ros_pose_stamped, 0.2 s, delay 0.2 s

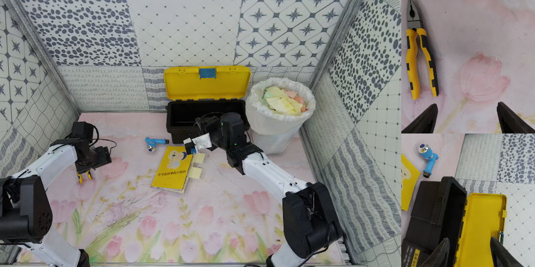R 445 -64 240, 73 59 -34, 28 20 94, 50. L 387 339 86, 35 10 -93, 40 -92 6, 71. Camera -111 -64 884, 63 0 -78, 0 -100 0
right_pose: {position: {x: 0.4448, y: -0.0642, z: 0.2395}, orientation: {x: 0.363, y: 0.735, z: 0.520, w: 0.243}}
right_gripper: {position: 0.0505}
left_pose: {position: {x: 0.3865, y: 0.3393, z: 0.0861}, orientation: {x: -0.961, y: -0.204, z: -0.185, w: 0.011}}
left_gripper: {position: 0.0706}

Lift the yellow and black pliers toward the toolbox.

right_pose: {position: {x: 0.4061, y: -0.0515, z: 0.2259}, orientation: {x: 0.302, y: 0.780, z: 0.521, w: 0.168}}
right_gripper: {position: 0.0477}
left_pose: {position: {x: 0.3888, y: 0.3895, z: 0.1104}, orientation: {x: -0.946, y: -0.230, z: -0.225, w: 0.037}}
left_gripper: {position: 0.0796}
